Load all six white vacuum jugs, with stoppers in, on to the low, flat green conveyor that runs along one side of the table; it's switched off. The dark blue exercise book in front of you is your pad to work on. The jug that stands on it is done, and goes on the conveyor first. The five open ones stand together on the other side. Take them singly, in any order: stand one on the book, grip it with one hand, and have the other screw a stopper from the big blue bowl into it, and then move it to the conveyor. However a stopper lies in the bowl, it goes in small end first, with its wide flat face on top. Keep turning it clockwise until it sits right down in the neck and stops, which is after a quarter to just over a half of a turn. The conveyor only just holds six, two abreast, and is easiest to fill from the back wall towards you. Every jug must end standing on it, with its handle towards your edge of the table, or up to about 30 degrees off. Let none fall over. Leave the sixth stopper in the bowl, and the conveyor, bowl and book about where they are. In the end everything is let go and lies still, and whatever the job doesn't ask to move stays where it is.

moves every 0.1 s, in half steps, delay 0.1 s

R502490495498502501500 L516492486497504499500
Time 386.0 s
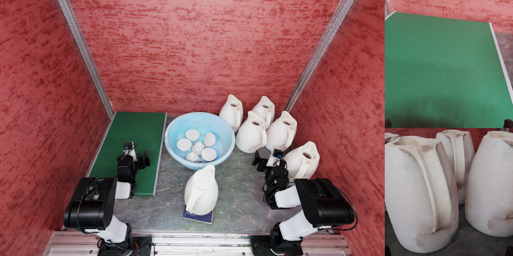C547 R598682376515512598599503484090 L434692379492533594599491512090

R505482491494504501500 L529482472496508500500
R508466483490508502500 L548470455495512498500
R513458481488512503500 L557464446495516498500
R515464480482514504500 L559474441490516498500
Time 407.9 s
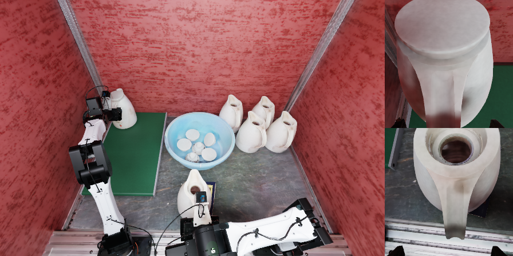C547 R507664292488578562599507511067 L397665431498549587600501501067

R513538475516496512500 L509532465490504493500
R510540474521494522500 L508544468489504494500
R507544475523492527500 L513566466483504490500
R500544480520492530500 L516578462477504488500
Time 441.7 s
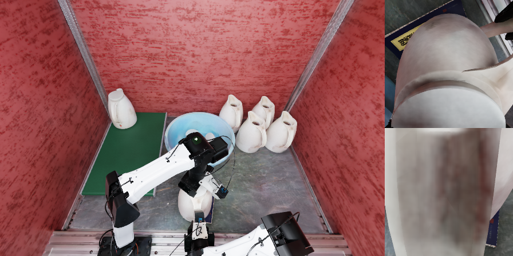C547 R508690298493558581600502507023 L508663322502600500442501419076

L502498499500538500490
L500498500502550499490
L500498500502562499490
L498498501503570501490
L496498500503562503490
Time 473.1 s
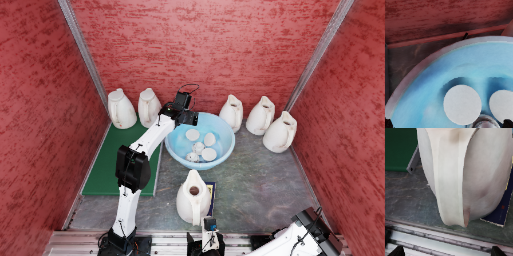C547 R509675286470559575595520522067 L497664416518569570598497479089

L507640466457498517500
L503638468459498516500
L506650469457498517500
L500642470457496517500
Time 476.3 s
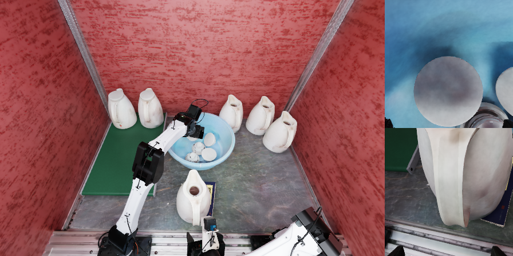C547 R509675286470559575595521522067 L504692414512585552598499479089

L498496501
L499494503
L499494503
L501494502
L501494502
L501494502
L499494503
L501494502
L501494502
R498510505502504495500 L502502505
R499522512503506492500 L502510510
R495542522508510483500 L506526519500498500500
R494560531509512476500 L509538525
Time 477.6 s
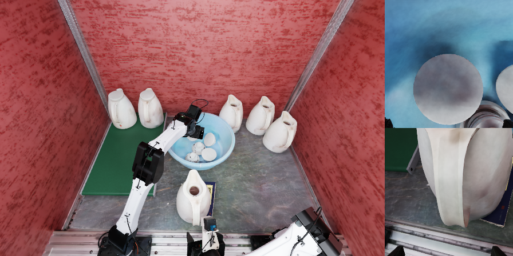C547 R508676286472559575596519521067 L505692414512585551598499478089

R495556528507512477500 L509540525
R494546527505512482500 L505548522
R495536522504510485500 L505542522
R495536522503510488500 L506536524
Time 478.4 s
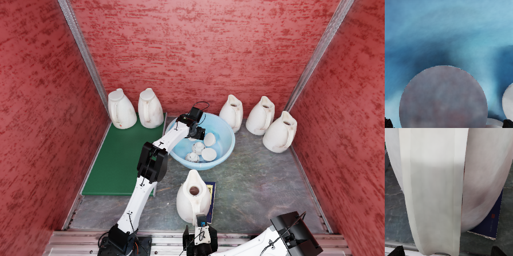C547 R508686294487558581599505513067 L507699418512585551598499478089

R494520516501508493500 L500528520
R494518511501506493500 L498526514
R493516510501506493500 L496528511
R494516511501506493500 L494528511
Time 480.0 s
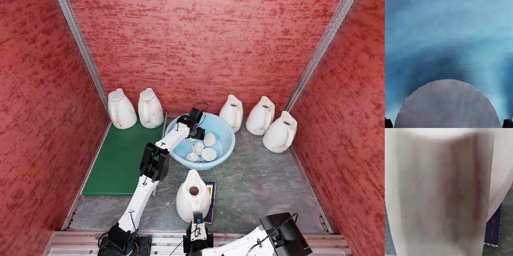C547 R507689297493557582600501508023 L507704421512585551598499479089

hold
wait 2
L501500497500500500460
L502500499500500500460
L501500497500500500460
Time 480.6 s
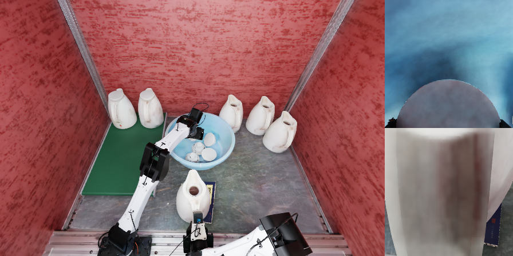C547 R507689297493557582600501508023 L507704421512585551598499479077

L501500497500500500460
L499502498500500500460
L499480494
L500462489
L505426467498498501490
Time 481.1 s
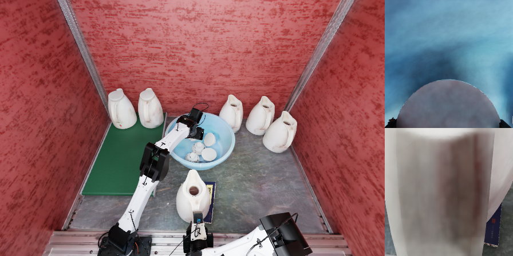C547 R507689297493557582600501508023 L507704421511585551598499479077

L507390447497496499490
L513364426500492496490
L513374440505494496490
L513374431506492495490
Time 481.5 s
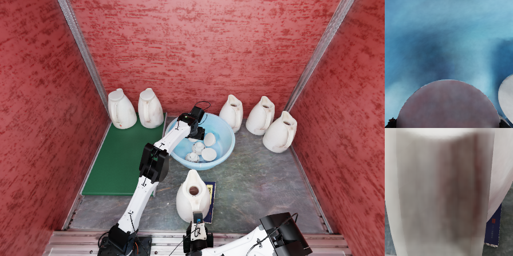C547 R507689297493557582600501508023 L509692413512587549598498480077

L504398420503488497490
L498416398496486500490
L496412388497486497490
L499400384500486496490
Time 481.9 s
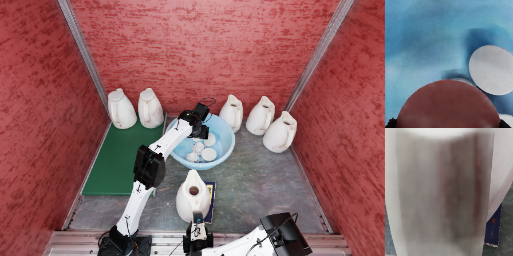C547 R507689297493557582600501508023 L511680400512587548598496483077

L494398382502484495490
L489402387504482494490
L485410386502482495490
L482418385502482495490
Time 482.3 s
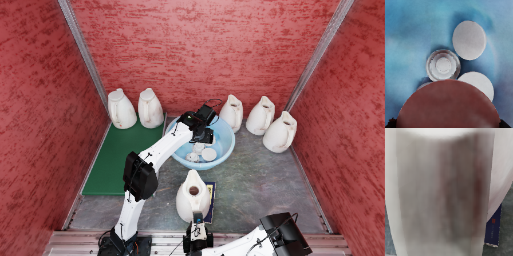C547 R507689297493557582600501508023 L514665382513586550599492487077

L481418384502484495490
L480420382502484495490
L479428393502484495490
L475440404503484497490
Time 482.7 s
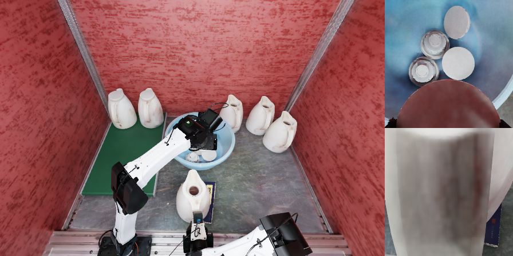C547 R507689297493557582600501508023 L515653365516584552599487489077

L471454415502484499490
L469462415502486499490
L468464413502486499490
L467464416504486498490
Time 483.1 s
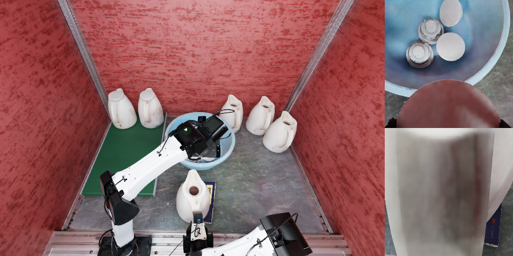C547 R507689297493557582600501508023 L515647351517584552598485492077

L466468414503486497490
L462476414504486498490
L460482415504486498490
L460490415504484498490
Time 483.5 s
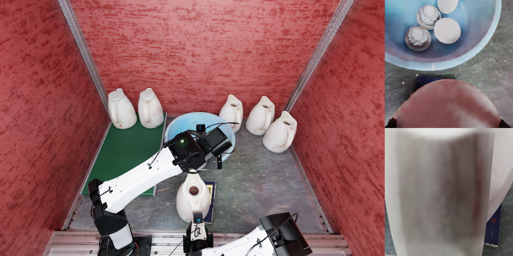C547 R507689297493557582600501508023 L514643336519583553598481494077

L459496418504484498490
L458500420504482500490
L459506433504482500490
L460508445504482500490
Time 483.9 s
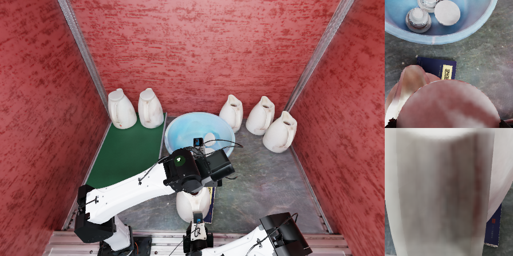C547 R507689297493557582600501508023 L513643322520582553598479496077

L461510461505482502490
L465506470505484502490
L466504478505486502490
L466502482505488502490
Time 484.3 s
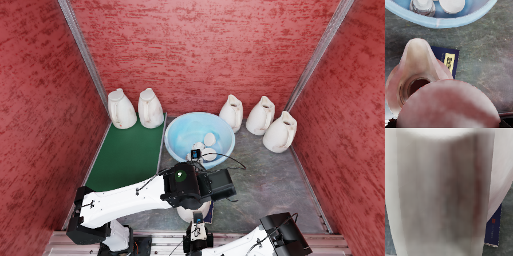C547 R507689297493557582600501508023 L512646315518583553598479500077

L468500486506490504490
L468498488506492504490
L469500490506492504490
L469502490507492506490
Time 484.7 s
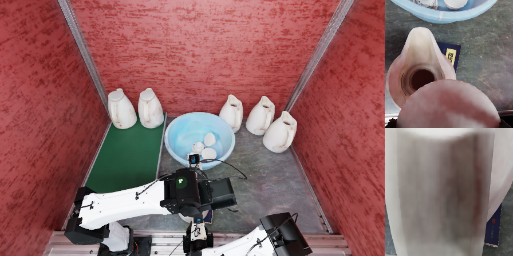C547 R507689297493557582600501508023 L511647312517583554598478502077

L470500491507494506490
L471498498507494506490
L471496504507494506490
L472494506507496506490
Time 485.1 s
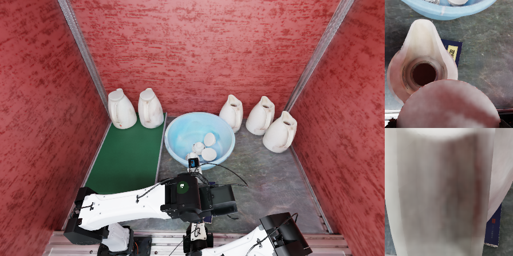C547 R507689297493557582600501508023 L511647310516583554598478504077

L472494506507496506490
L472494506507496506490
L476494506506498504490
L485496505
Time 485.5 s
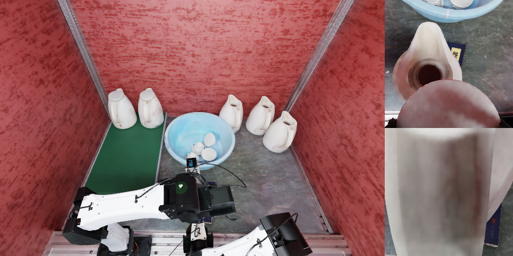C547 R507689297493557582600501508023 L508647310514582556598480505077

L493498503
hold
hold
hold
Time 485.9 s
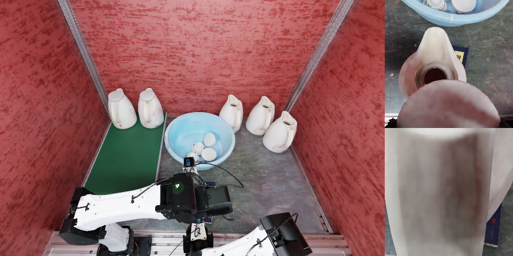C547 R507689297493557582600501508023 L507646311514581557598480505077

hold
L502502499
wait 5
L502504505498498501490
L499508513499494503490
L498514525498490505490
L495520537497484508490
L496528545498482510490
L496530545497482512490
L499534538497486512490
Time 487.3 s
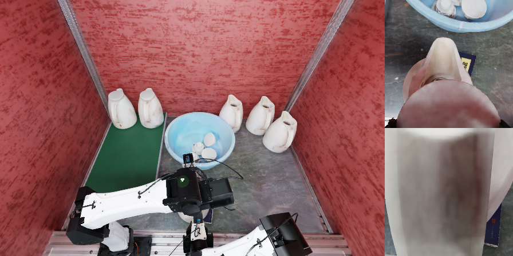C547 R507689297493557582600501508023 L505649317505582557598485514077

L499538533496488515490
L503542521496492515490
L503542512495496518490
L502532505497498512490
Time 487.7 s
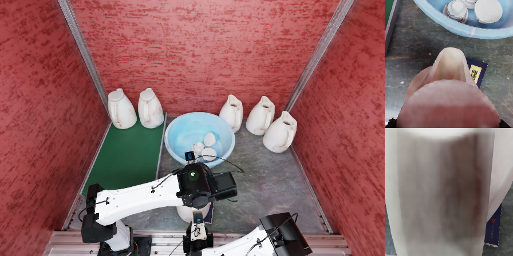C547 R507689297493557582600501508023 L505655321496583556598492519077

L502528505497498512490
L500526504496498511490
L500524504498498510490
L500524504498498510490
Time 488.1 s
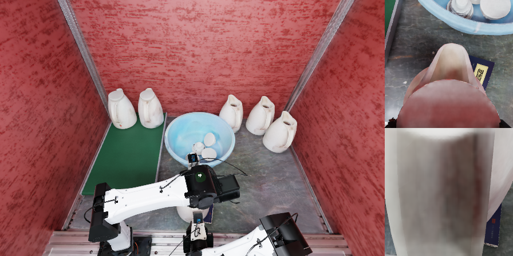C547 R507689297493557582600501508023 L506658321492583555598497519077

L502522504497498508490
L503522503495498509490
L503520501494498507490
L503516501495498504514
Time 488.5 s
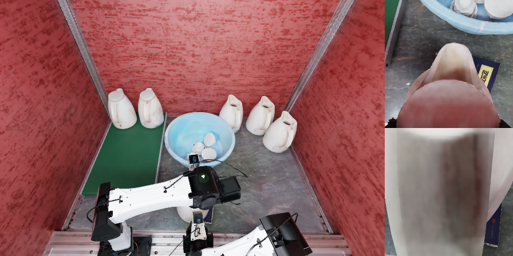C547 R507689297493557582600501508023 L506660321489583555598501519077

L503512501496498502514
L502510499496498502512
L502510499
L500510500
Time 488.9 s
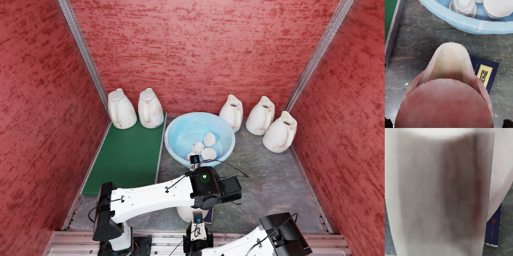C547 R507689297493557582600501508023 L507660321490583555598500519089

L499510498
L497506499489500500500
L497502499483500497500
L499498498470500491500
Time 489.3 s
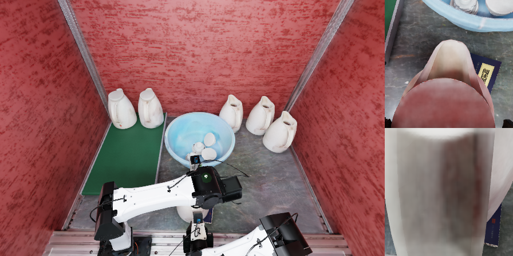C547 R507689297493557582600501508023 L506662322488585552598501520089

L504494494459502487500
L507490490451506483500
L509490485446508482500
L509494481444510483500
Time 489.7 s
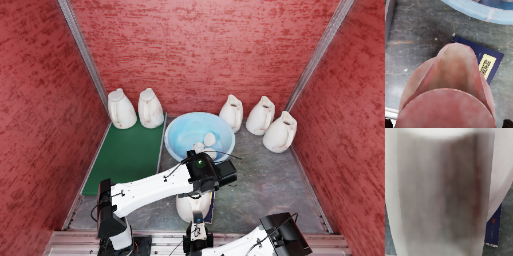C547 R507689297493557582600501508023 L505662323493594533597499523089

L512494477444512483500
L511494475451512484500
L509490476459512486500
L508490479473498488500
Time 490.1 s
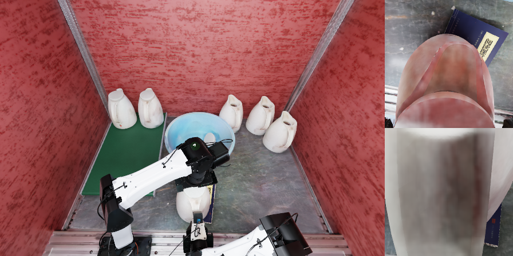C547 R507689297493557582600501508023 L506662323500600510597498523089

L507488482484484489500
L506490484490452493500
L504490489492424492500
L503490492495424494500
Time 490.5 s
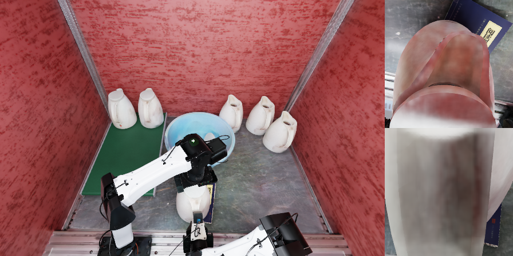C547 R507689297493557582600501508023 L506662321502600504592497538089

L504490494496432495500
L502490495498454495500
L502488495498472496500
L502490495498486496500
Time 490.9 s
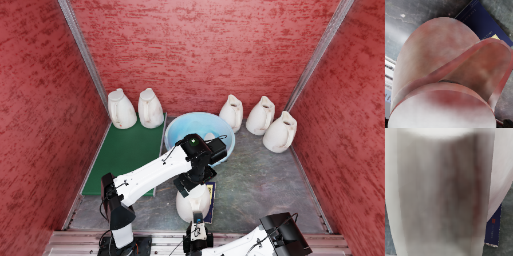C547 R507689297493557582600501508023 L506662321502600503579496561089

L502490495498492496500
L502490495
L502490495
L503490497
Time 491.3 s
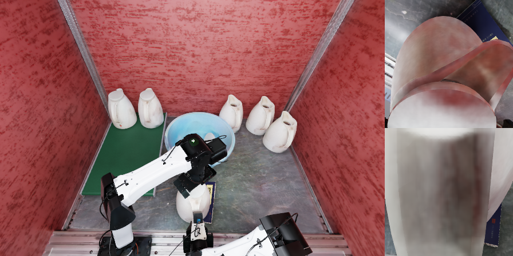C547 R507689297493557582600501508023 L507662321503600503577496563089

L501490497
L498494496
L498498496
L497500497
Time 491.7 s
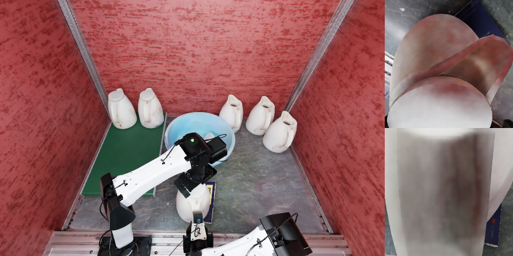C547 R507689297493557582600501508023 L507661321504600503577495564089

L497500497
L497500497
L497500497
L497500497
L497500497
L497500497
L497500497
L497500497
L495502498
L495502498
L493506499498500505500
L492510497
L492510497498500505500
L492512497496500506500
L492510497498500505500
L492510497
L494510496
L492508497
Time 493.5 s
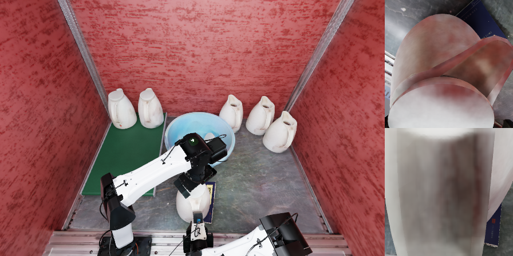C547 R507689297493557582600501508023 L507662321503600502577496564089

L495506498
L496504500
L497502499499500503469
L497502499499500503469
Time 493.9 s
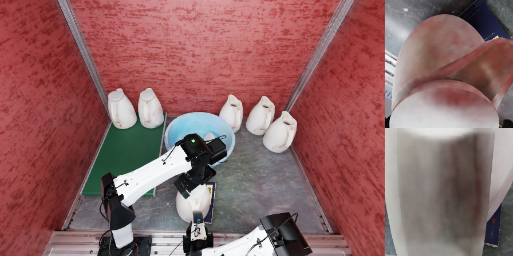C547 R507689297493557582600501508023 L506662320502600501577498564076

L498502501501500502482
L501502502500500500482
L501502502500500500482
L501506502499500503490
L501510502
L501508502500528504490
L501508502500556504490
L501508502500580504490
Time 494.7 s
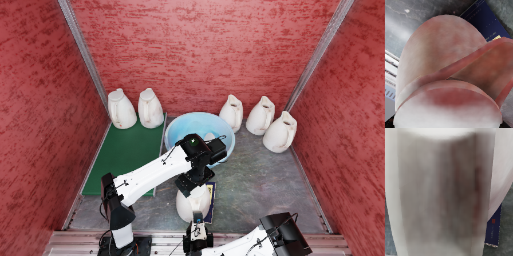C547 R507689297493557582600501508023 L506662320502600501582498558076

L501508502500594504490
L501508502500600504490
L501508502500604504490
L501508502500606504490
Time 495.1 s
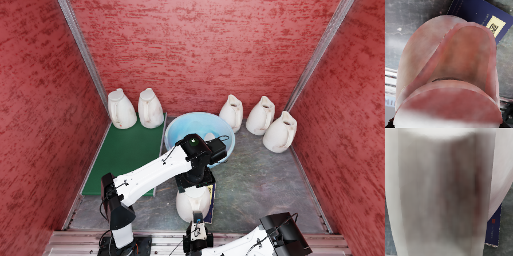C547 R507689297493557582600501508023 L506662320502600501598498517076

L501508502500606504490
L503508501500578504490
L501508502500550504490
L501508502500530504490
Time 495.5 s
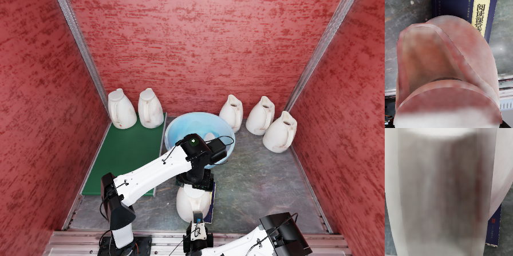C547 R507689297493557582600501508023 L506662320502600501598498480076

L501508502500520504490
L499508503500514504490
L499508503500512504490
L499508503500510504490
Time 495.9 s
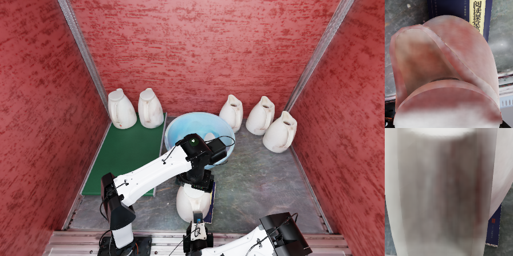C547 R507689297493557582600501508023 L506662320502600501597498475076

L499508503500506504490
L499508503
L499508503
L499508503
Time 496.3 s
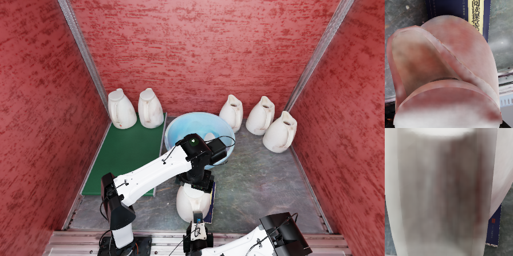C547 R507689297493558582600501508023 L506662320502600501596498473076

L499508503
L499508503
L499508503500522504490
L499508503500544504490
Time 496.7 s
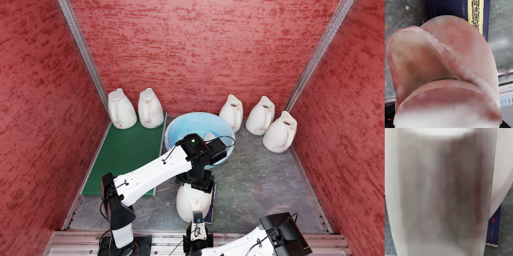C547 R507689297493557582600501508023 L506662320502600501596498471076

L499508503500564504490
L496508502500574504490
L496508502500556504490
L496508502500536504490
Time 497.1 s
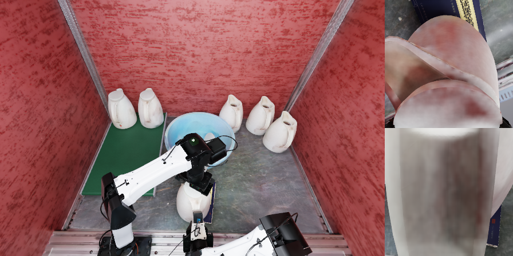C547 R507689297493557582600501508023 L507662321503600500584498445076

L496508502500520504490
L496508500500516504490
L496508500501514506490
L496508500501514506490
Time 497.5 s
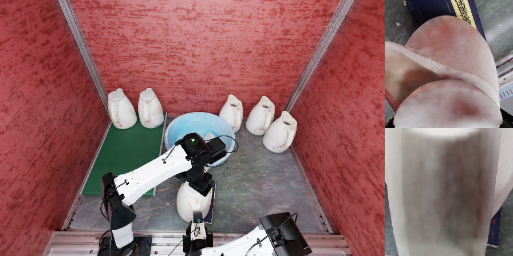C547 R507689297493557582600501508023 L507662321503600500582498443076

L496508500501514506490
L496508500501514506490
L496508500501512506490
L496508500501512506490
L496508500501512506490
L496508500501512506490
L496508500501512506490
L496508500501526506490
L496508500501538506490
L496508500502552505490
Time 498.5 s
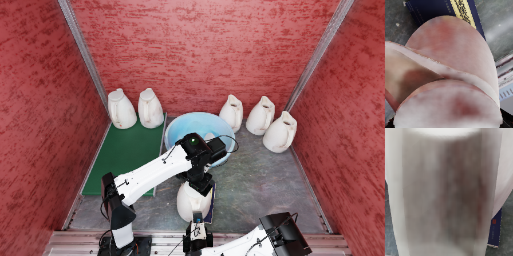C547 R507689297493557582600501508023 L507662321503600500581498442076

L496508500502560505490
L496508500502554505490
L493506499501546506490
R504500498 L490506498501538506490
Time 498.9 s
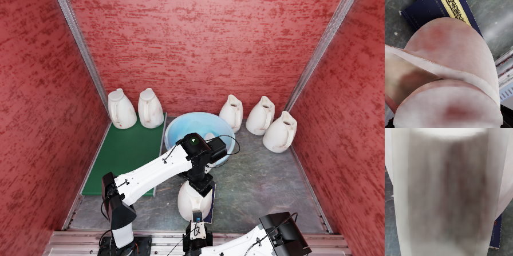C547 R507689298493557582600501508024 L508662321505600501574497433077

R504500498 L490506498501534506490
R504500498 L490506498501532506490
R505500498 L490506498501530506490
R505500498 L489506496501530506490
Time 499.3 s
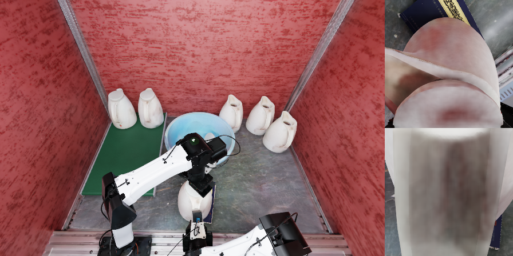C547 R507689298493557582600500508024 L508663321505600501573497431077

R505500498 L490506498501528506490
R505500498 L490506498501528506490
R505500498 L490506498501528506490
R505500498 L490506498501528506490
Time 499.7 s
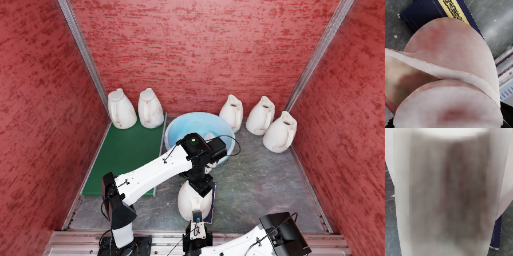C547 R507689298493557582600500508024 L508663321504600501572497430077

R505500498 L489506496501528506490
R505500498 L489506496501528506490
R505500498 L490506498501540506490
R505500498 L490506498501552508490
R505500498 L490506498501562508490
R505500498 L490506498501566506490
R505500498 L493504499502552505490
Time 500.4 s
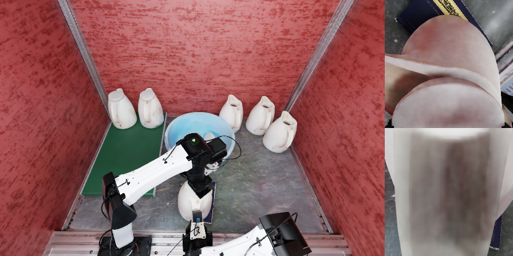C547 R507689298493557582600500508024 L507663321503600500558498419077

R505500498 L493504499502538504490
R505500498 L495504498502528504490
R504500498 L495502498502524504490
R504500498 L496502500502520504490
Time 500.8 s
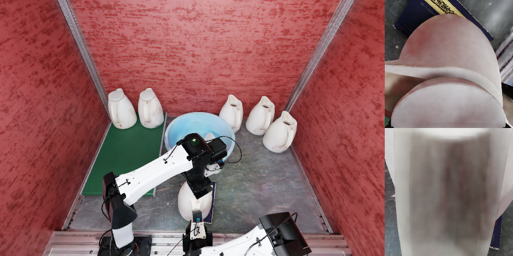C547 R507689298493557582600500508024 L507663321503600500551499414077

R504500498 L496502500502518504490
R504500498 L495502498501516502490
R504500498 L495502498501512502490
R504500498 L496502500501510502490
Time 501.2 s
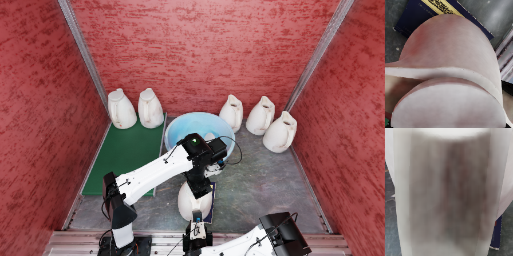C547 R507689298493557582600501508024 L507663321502600500547499412077

R504500498 L496502500501508502490
R504500498 L496502500501506502490
R504500498 L496502500
R504500498 L496502500
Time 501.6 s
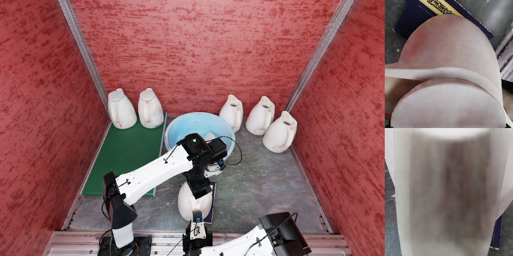C547 R507689298493557582600501508024 L507663321502600500546499411077

R504500498 L496502500501526502490
R504500498 L496502500501548502490
L496502500501566502490
L497500499501574502490
